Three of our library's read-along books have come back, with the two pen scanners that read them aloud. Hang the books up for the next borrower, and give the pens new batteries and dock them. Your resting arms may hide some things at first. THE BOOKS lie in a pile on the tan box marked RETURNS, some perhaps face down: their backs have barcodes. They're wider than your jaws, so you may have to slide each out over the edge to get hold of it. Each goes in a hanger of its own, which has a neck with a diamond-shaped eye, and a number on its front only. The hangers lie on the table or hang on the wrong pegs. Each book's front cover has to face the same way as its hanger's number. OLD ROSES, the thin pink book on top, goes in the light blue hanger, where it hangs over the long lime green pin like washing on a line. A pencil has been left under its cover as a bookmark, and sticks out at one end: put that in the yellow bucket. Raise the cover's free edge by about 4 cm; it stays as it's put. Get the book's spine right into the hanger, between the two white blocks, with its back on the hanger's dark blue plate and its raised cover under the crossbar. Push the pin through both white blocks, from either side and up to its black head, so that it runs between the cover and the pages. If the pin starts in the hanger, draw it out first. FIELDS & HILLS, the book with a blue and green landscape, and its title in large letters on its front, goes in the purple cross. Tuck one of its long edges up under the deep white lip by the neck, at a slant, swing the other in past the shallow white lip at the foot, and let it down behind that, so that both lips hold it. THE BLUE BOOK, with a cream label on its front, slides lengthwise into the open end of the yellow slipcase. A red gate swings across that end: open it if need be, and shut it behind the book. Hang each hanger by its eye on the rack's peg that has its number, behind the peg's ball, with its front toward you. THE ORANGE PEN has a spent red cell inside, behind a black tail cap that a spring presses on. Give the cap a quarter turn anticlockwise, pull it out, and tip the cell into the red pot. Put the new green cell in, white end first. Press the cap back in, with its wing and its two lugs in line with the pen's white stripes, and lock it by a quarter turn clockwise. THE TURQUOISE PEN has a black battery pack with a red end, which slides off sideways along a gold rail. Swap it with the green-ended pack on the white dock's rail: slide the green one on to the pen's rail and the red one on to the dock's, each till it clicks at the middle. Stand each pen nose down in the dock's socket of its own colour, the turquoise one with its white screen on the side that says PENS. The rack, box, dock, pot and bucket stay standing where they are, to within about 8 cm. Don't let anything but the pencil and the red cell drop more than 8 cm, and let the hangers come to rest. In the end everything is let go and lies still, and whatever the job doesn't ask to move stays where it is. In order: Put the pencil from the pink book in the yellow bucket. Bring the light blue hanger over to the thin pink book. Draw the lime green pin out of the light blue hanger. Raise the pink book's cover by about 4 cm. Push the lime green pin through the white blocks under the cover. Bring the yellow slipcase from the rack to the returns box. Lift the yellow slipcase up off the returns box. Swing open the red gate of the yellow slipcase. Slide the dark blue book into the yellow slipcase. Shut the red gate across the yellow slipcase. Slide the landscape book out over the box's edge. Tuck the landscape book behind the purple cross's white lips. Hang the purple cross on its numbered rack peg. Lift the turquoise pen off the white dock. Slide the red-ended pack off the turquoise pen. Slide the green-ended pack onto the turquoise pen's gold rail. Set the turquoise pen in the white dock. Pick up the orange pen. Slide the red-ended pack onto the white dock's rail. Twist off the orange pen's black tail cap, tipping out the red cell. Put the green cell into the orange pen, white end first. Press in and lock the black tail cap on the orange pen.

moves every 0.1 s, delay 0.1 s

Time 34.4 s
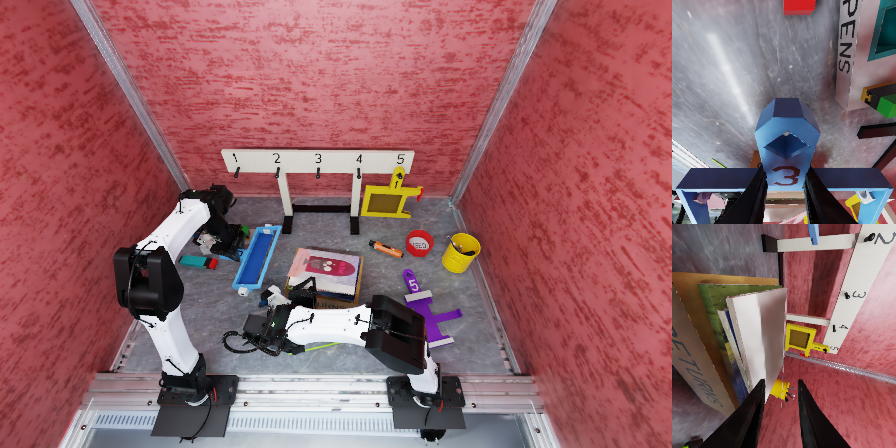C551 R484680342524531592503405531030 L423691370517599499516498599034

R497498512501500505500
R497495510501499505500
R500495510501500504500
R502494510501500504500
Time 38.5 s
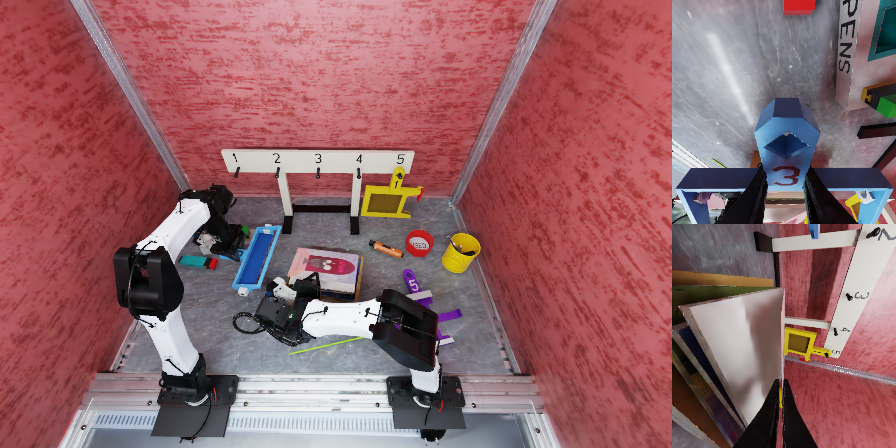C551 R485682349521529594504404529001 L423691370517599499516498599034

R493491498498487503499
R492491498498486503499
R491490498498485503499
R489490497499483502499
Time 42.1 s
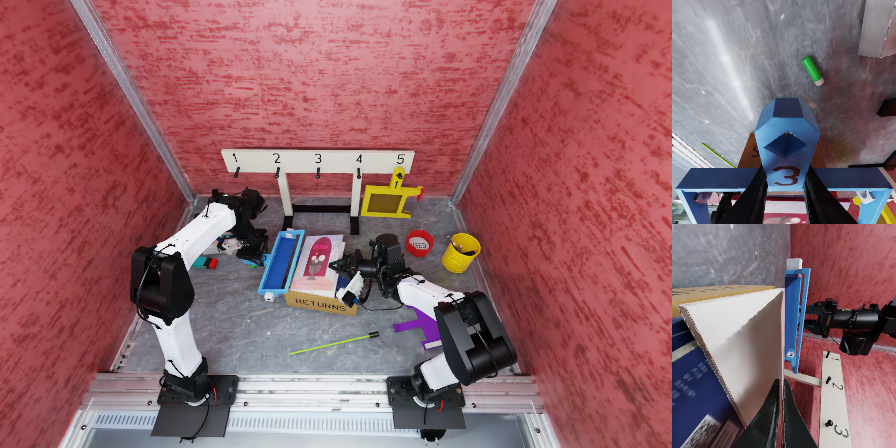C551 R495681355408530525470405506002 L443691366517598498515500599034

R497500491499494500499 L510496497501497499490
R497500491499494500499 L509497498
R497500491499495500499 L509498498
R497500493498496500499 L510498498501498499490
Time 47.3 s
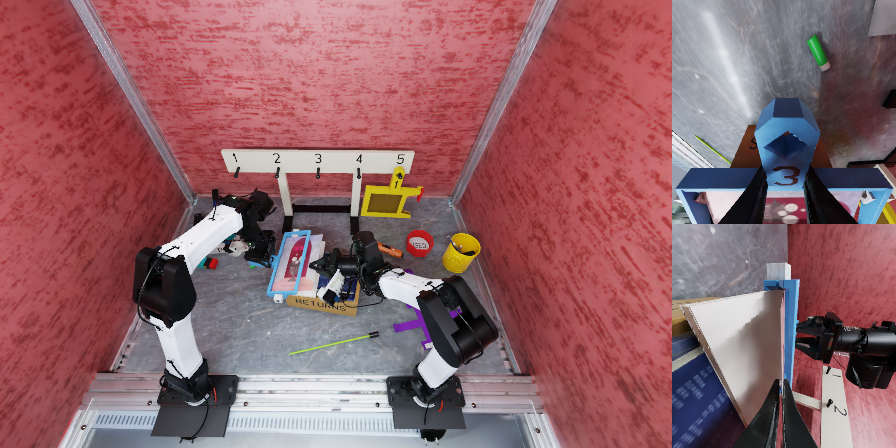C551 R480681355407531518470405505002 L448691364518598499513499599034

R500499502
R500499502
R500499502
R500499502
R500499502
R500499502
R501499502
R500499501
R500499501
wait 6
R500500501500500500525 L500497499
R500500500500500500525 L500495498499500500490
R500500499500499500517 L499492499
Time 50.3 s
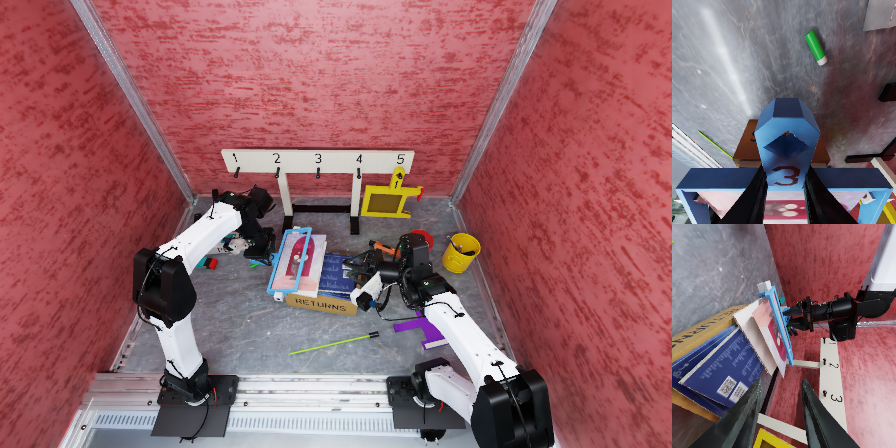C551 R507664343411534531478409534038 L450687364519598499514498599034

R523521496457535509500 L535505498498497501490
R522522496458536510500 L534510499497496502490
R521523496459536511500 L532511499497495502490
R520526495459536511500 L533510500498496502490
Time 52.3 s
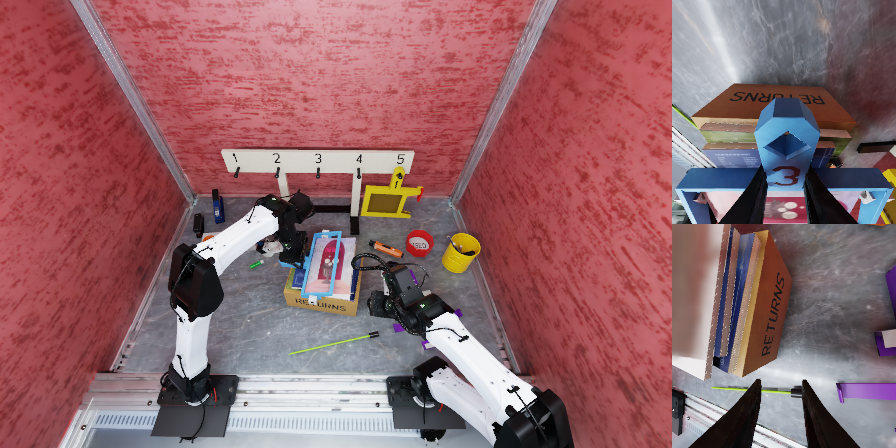C551 R529697333469586541594535497038 L473690363517598498513499599034

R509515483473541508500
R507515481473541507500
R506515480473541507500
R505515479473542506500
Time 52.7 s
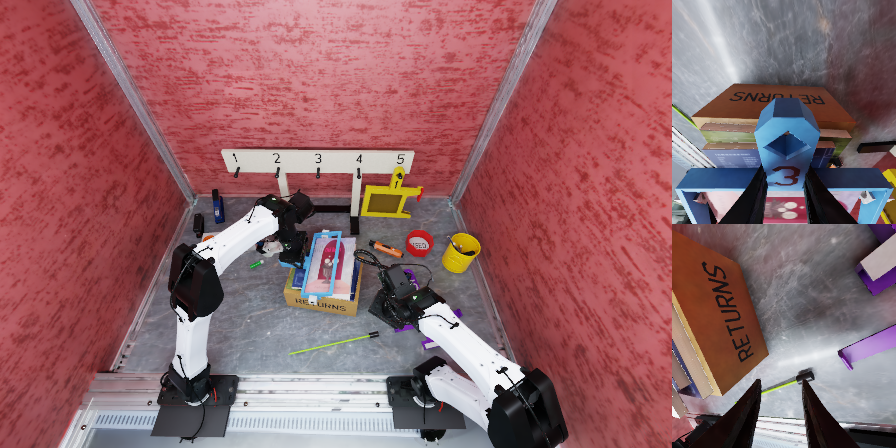C551 R531702328477593528580534451038 L473690363517598498513499599034

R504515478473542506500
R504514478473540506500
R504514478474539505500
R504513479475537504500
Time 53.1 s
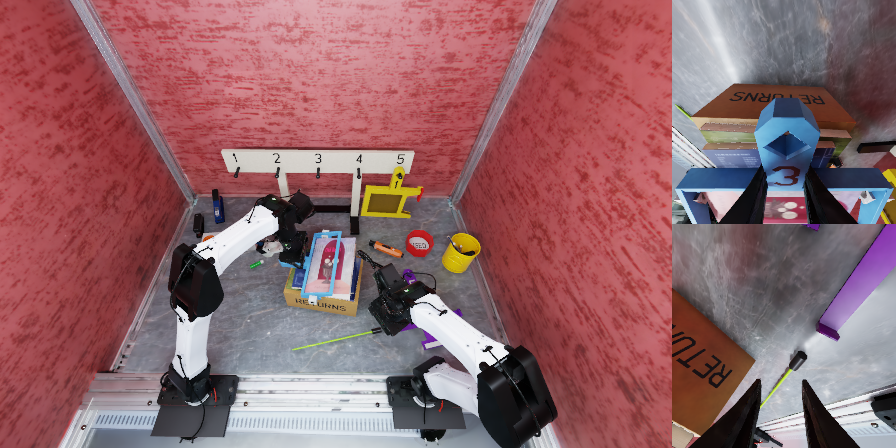C551 R532708324481597512552520417038 L473690363517598498513499599034

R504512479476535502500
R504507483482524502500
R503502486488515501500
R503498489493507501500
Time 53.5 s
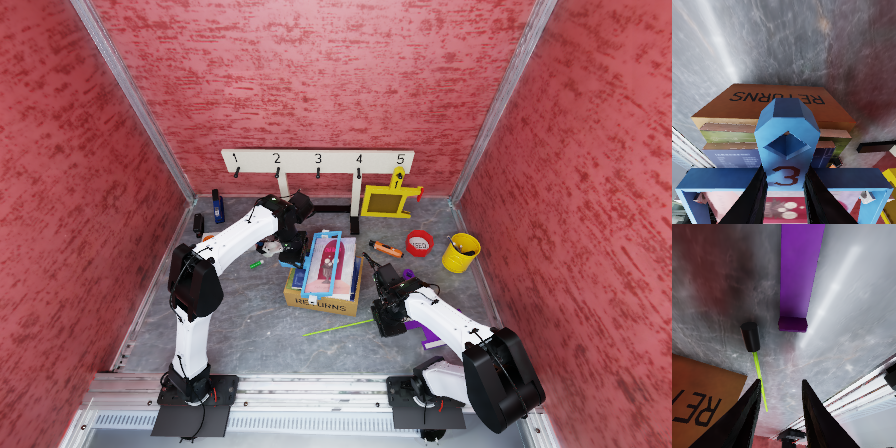C551 R532712321481598500524505403038 L473690363518598499513499599034

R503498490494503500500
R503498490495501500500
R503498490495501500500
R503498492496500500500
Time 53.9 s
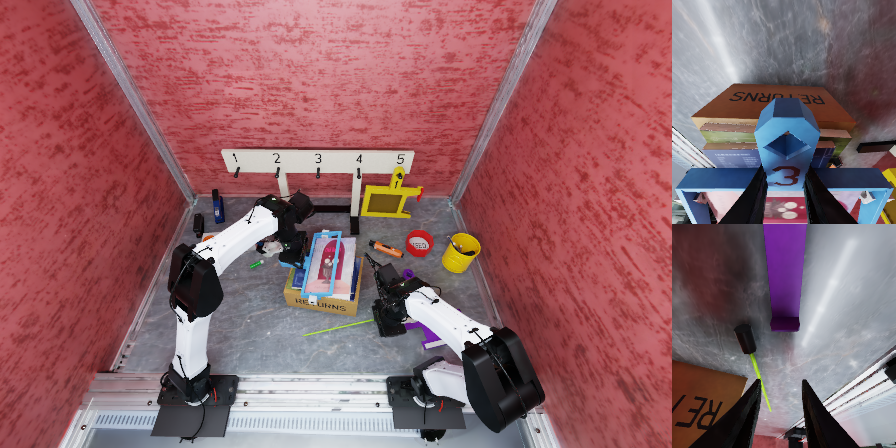C551 R533712320480598498520502402038 L473690363518598499513499599034

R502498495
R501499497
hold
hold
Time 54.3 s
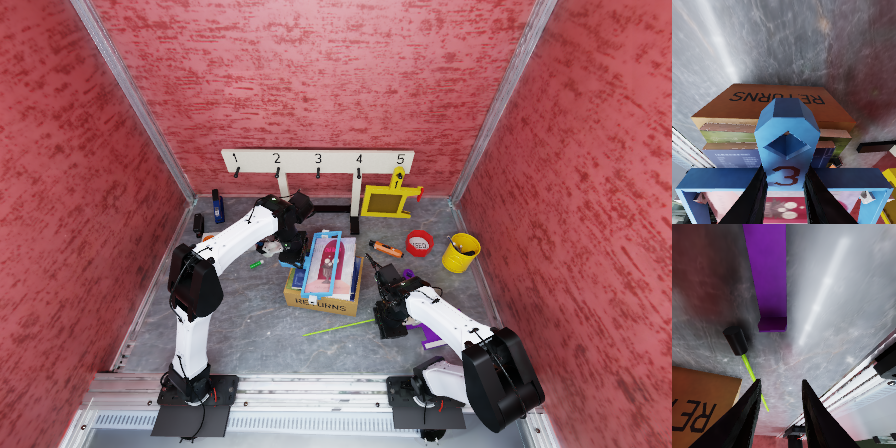C551 R533712318481598495519499402038 L473690363518598499513499599034

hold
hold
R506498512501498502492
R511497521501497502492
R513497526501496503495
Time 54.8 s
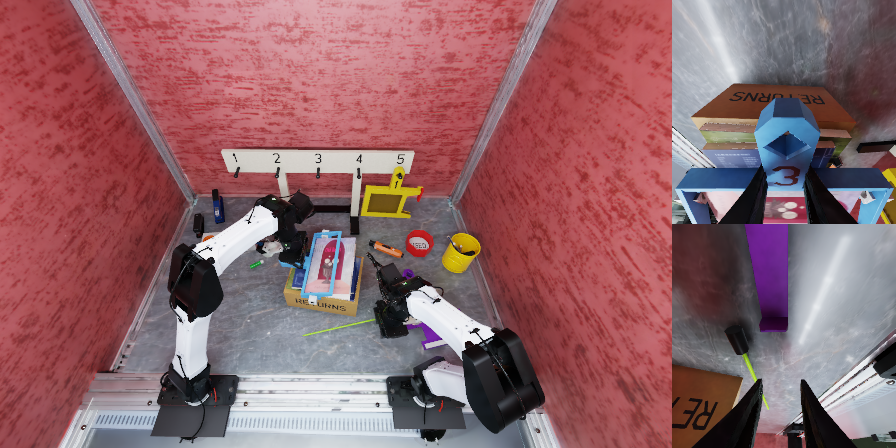C551 R534711319479598496518499402033 L473690363518598499513499599034

R507500516500494502500
R506501511500494501500
R505502509499496501500
R507501512
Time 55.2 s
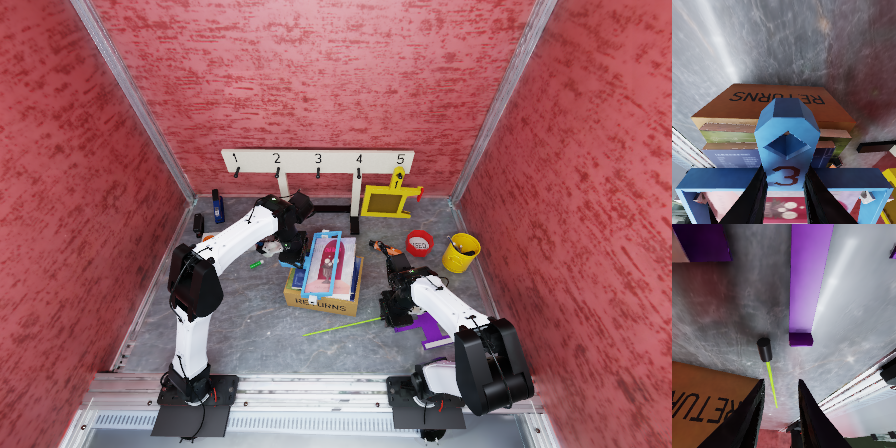C551 R538710326478597496520501402031 L473690363518598499513499599034

R506502511
R505502508499499501500
R505502506
R505502506
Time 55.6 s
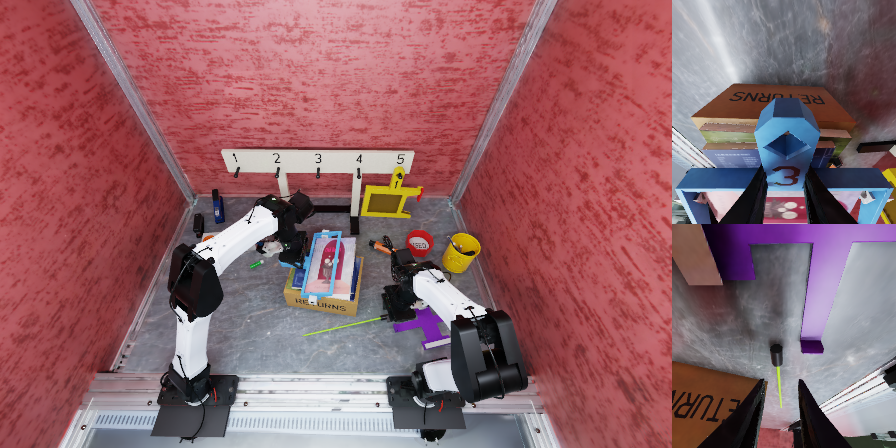C551 R540710329477597497521502402031 L473690363518598499513499599034

R504502507
R503502506
R502503503
R501503501
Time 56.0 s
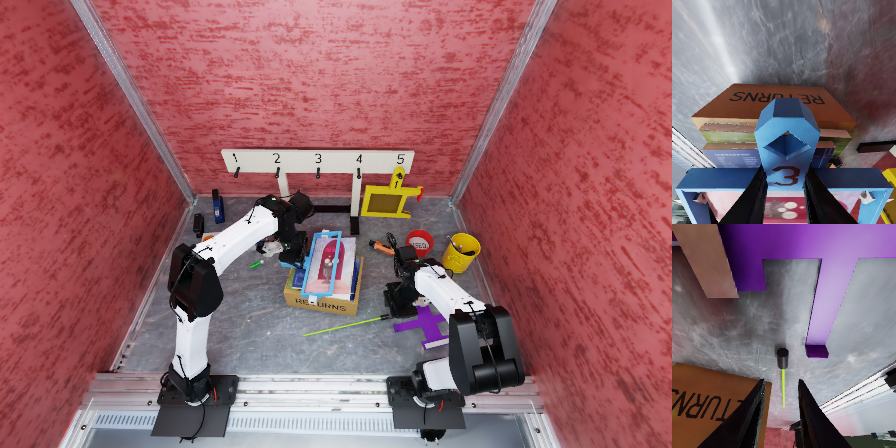C551 R541710331476597497521502402031 L473690363518598499513499599034

R500503500
R500503500
R500503500
R500503500
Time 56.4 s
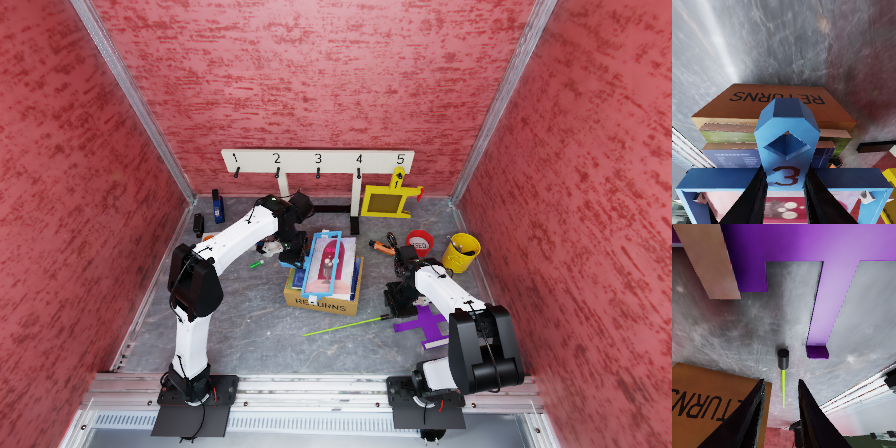C551 R541710331476597497521502402031 L473690363518598499513499599034

R500502500
hold
hold
hold
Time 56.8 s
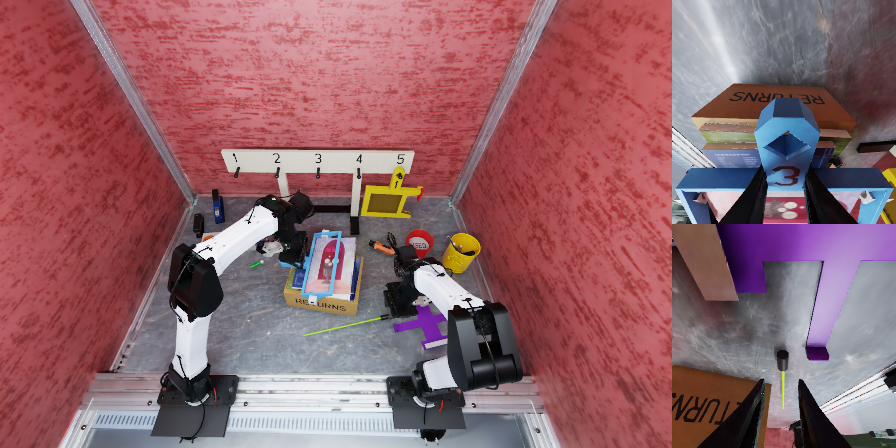C551 R541710331476597495521501402031 L473690363518598499513499599034

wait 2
R497509504502501501500 L499503499499500501490
R493518508503501501500 L497506498498500502490
R492527505 L496509498497500503490
R491532498500501501500 L496512497497500503490
R493525494499501500500 L496511497497500503490
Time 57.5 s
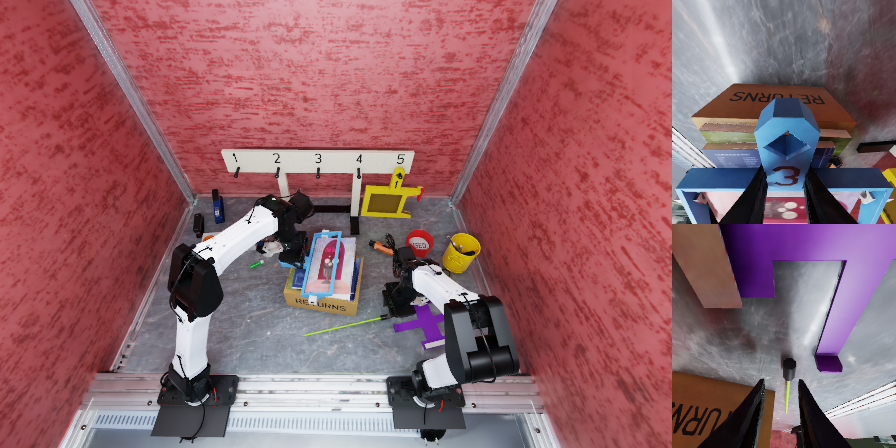C551 R541715333476597496521502402031 L473690363518598499513499599034

R494517494499500500500 L496511497497500503490
R496509497 L496511497496500503490
R497507496 L496511497496500503490
R498506495 L496511497496500503490
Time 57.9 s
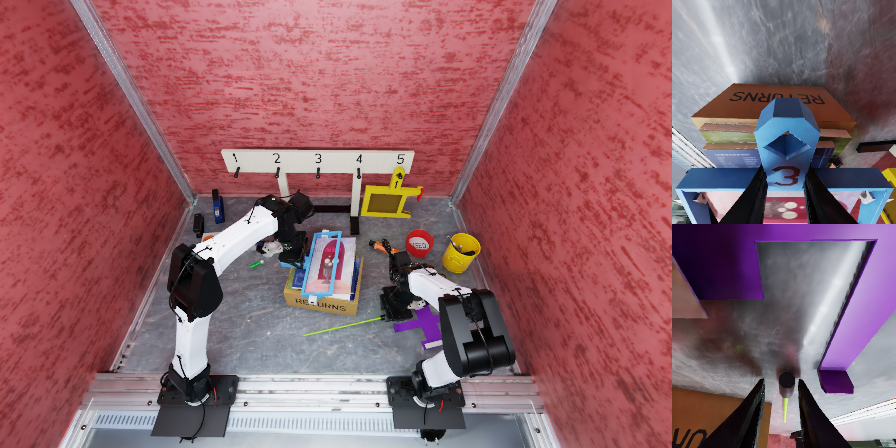C551 R539719332476597496521501402031 L473690363518598499513499599034

R498506494 L496511497496500503490
R498506493 L496511497496500503490
R498506493 L496511497496500503490
R499504494498501500468 L496511497496500503490
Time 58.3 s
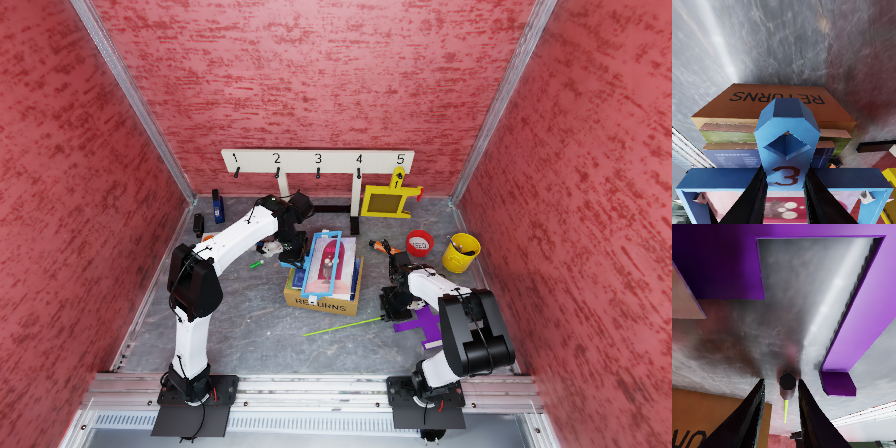C551 R539720332476597496521501402031 L473690363518598499513499599034

R500502498499501500468 L496511497496500503490
R500501500500501500487 L496511497497500503490
R500501500500500500487 L496511497496500503490
R500501500500500500487 L496511497496500503490
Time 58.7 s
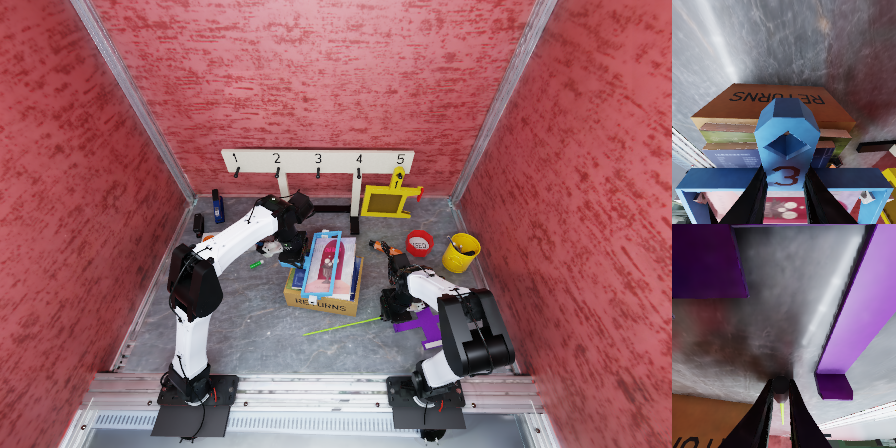C551 R539720331476597495521500402014 L473690363518598499513499599034

L496511497496500503490
L496511497496500503490
R500492498 L496511497496500503490
R501486496498500500490 L496511497496500503490
R501481494 L496511497496500503490
R501480496 L496511497496500503490
R500478502 L496511497496500503490
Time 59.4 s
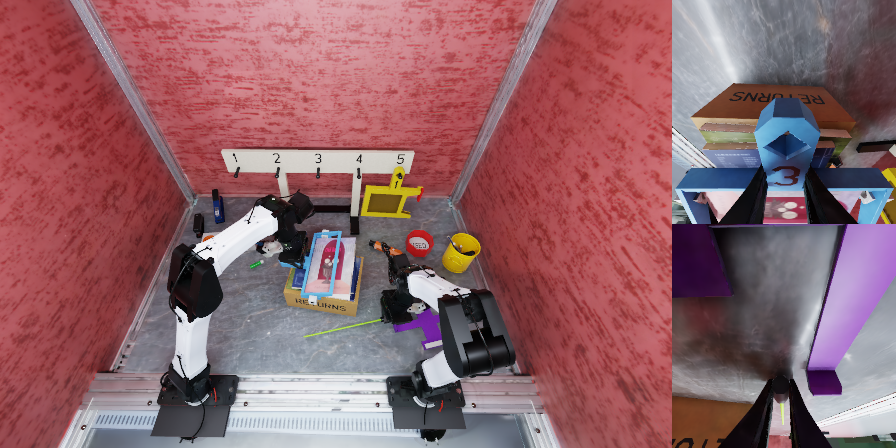C551 R539719329476597492520497402014 L473690363518598499513499599034

R499479504 L496511497496500503490
R499479505 L496511497496500503490
R499479505503500500490 L496511497496500503490
R499479505503500501490 L496511497496500503490
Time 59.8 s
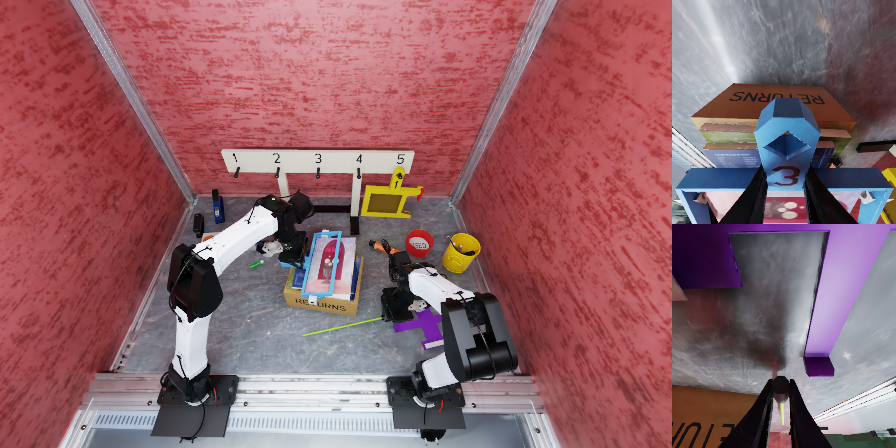C551 R539716329476597492520497402014 L473690363518598499513499599034

R500480505503500501490 L496511497496500503490
R500481505 L496511497496500503490
R500484504 L496511497496500503490
R499486503 L496511497496500503490
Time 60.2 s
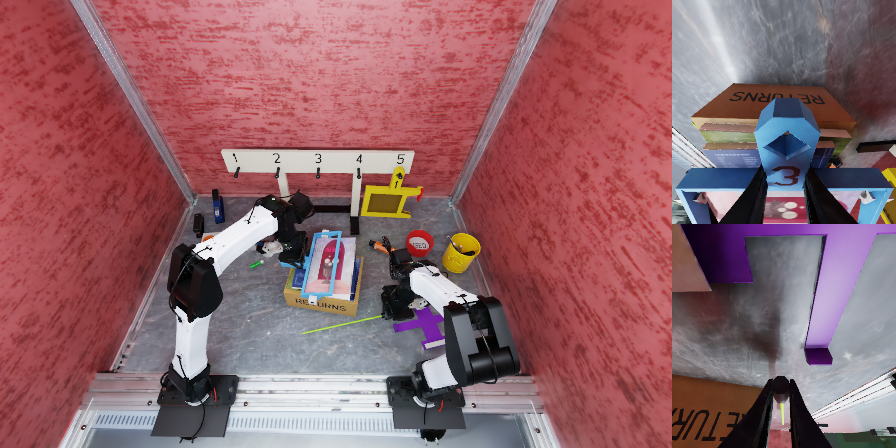C551 R539714330476597493520498402014 L473690363518598499513499599034

R499488503 L496511497496500503490
R499488504 L496511497496500503490
R500488505503500500490 L496511497496500503490
R500488505503500500490 L496511497496500503490
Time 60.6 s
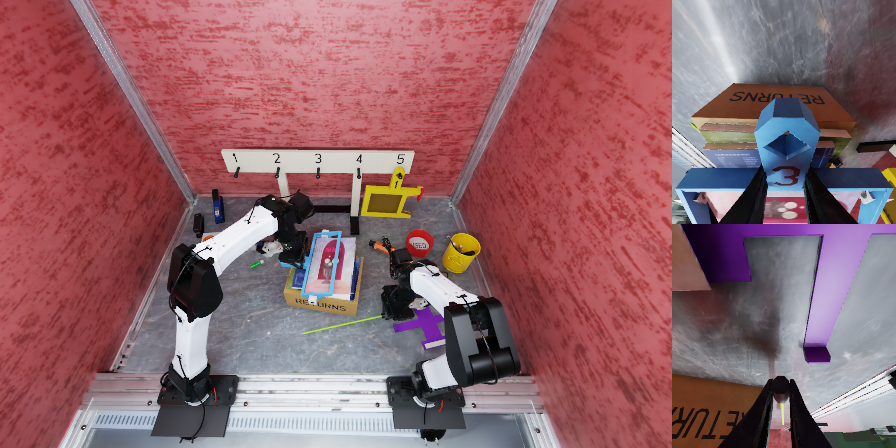C551 R539713330476597493520497402014 L473690363518598499513499599034

R500490504 L496511497496500503490
R500494502 L496511497496500503490
L496511497496500503490
L496511497496500503490
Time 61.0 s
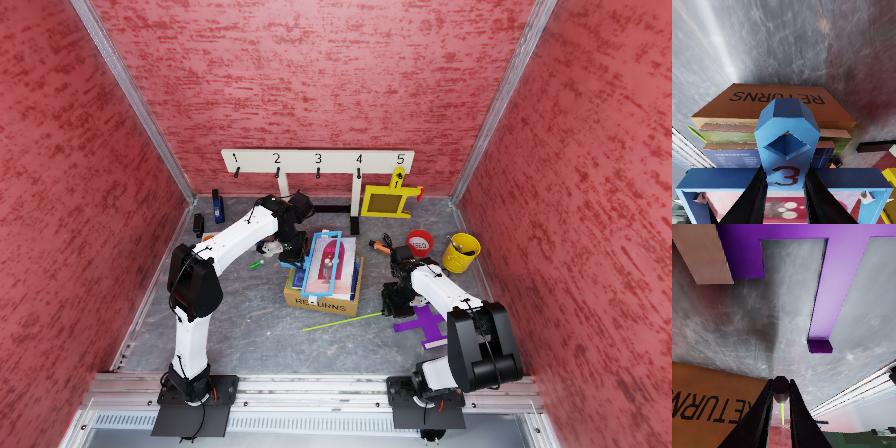C551 R539710331476597495520500402014 L473690363518598499513499599034

L496511497496500503490
L496511497496500503490
L496511497496500503490
R492493479500497501490 L496511497496500503490
R484485456499494502490 L496511497496500503490
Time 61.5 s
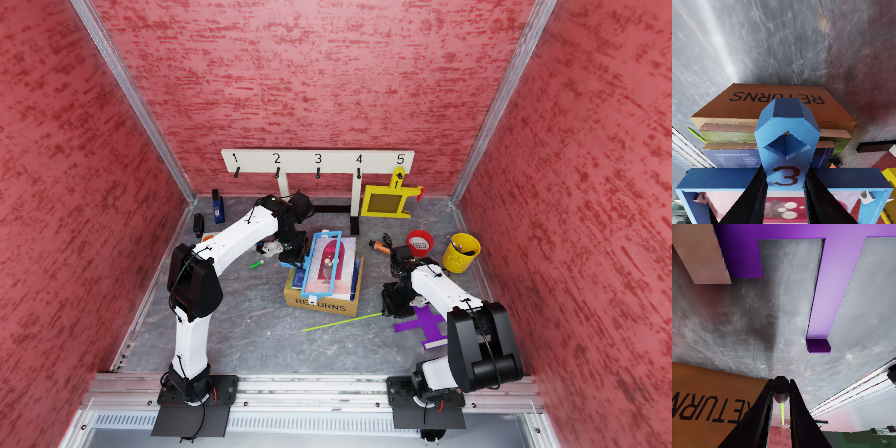C551 R539710331476597495521500402014 L473690363518598499513499599034

R475483448501479501490 L496511497496500503490
R473488448501467499490 L496511497496500503490
R474496456501460497490 L496511497496500503490
R477499461502456496490 L496511497496500503490
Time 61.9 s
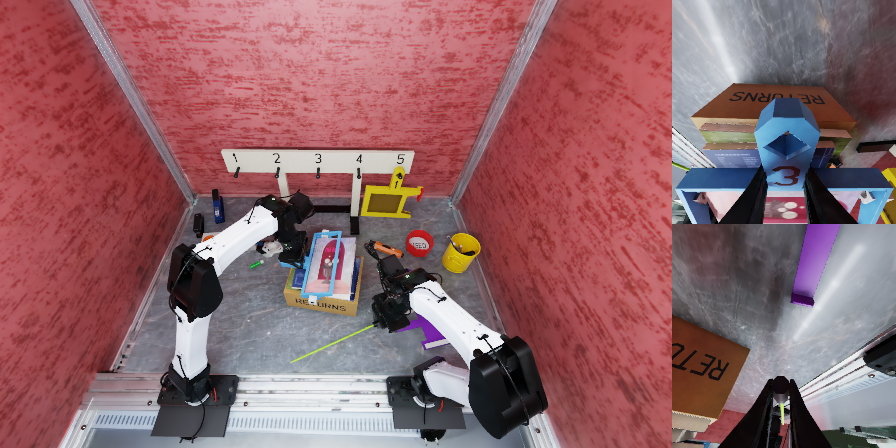C551 R529703318475597495544507410014 L473690363518598499513499599034

R479497465505455497490 L496511497496500503490
R480495469507454498490 L496511497496500503490
R480493473509454499490 L496511497496500503490
R480493475509454499490 L496511497496500503490
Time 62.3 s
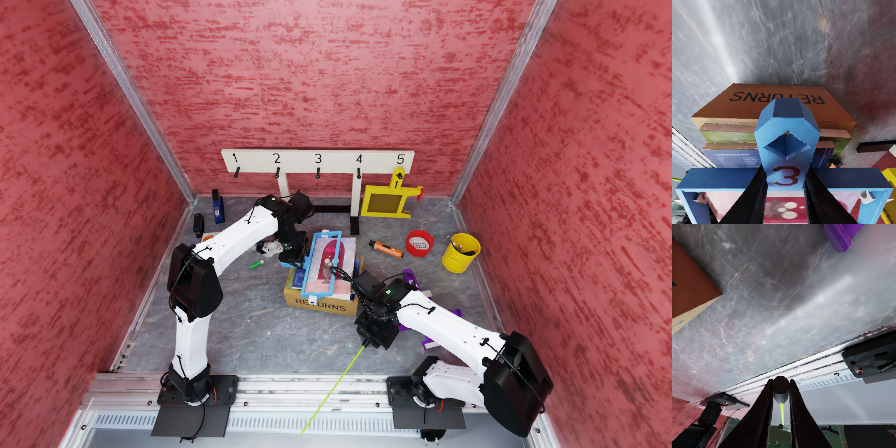C551 R521702306481597487581508441014 L473690363518598499513499599034

R479494477509454499490 L496511497496500503490
R479494478508455499490 L496511497496500503490
R477495480508455498490 L496511497496500503490
R475494481508455498490 L496511497496500503490
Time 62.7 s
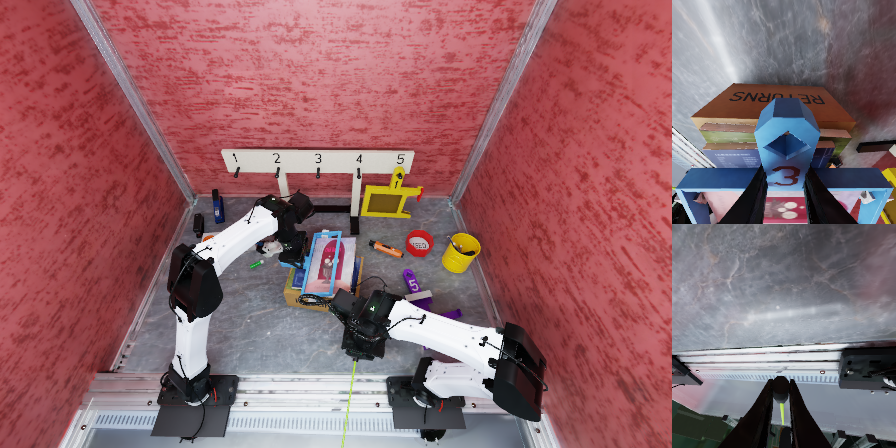C551 R512698297486598487598512486014 L473690363518598499513499599034

R471493482509455499490 L496511497496500503490
R469492483509455499490 L496511497496500503490
R467491483509455499490 L496511497496500503490
R465491483509454499490 L496511497496500503490
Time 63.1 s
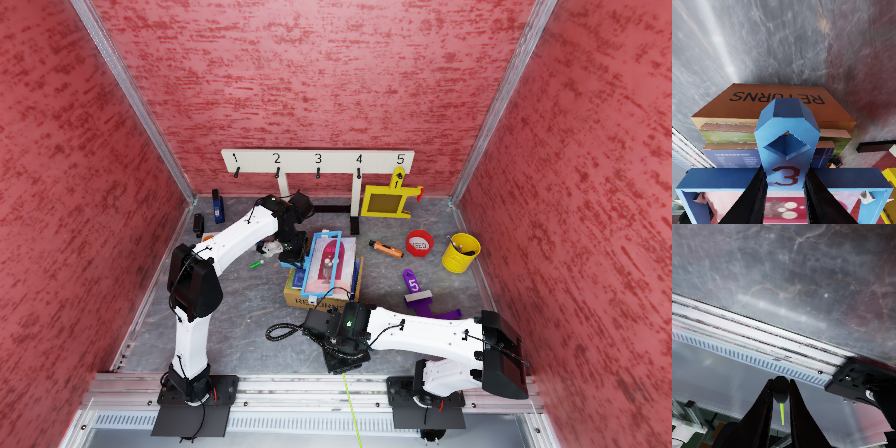C551 R502695289492599488594512533014 L473690363518598499513499599034

R464492482510454500490 L496511497496500503490
R464492482510453500490 L496511497496500503490
R466494482510453500490 L496511497496500503490
R466495483511453500490 L496511497496500503490
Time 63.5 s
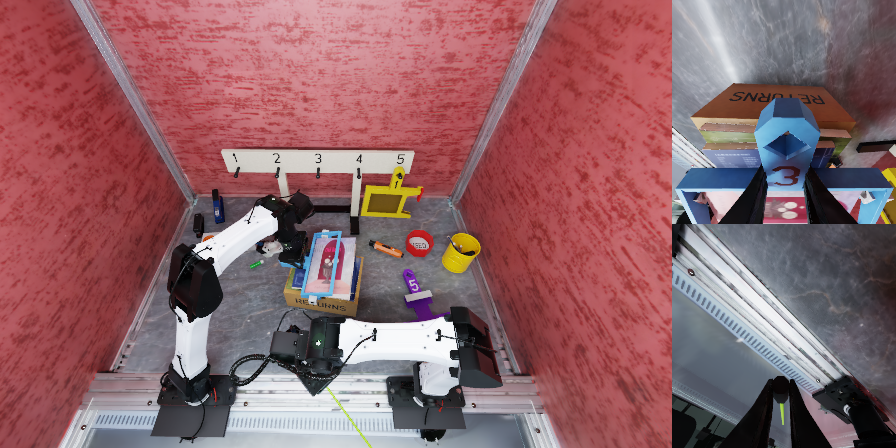C551 R489690282493600493569510572014 L473690363518598499513499599034

R470497483511454499490 L496511497496500503490
R472499484511454499490 L496511497496500503490
R477501485512455498490 L496511497496500503490
R480503486512455498490 L496511497496500503490
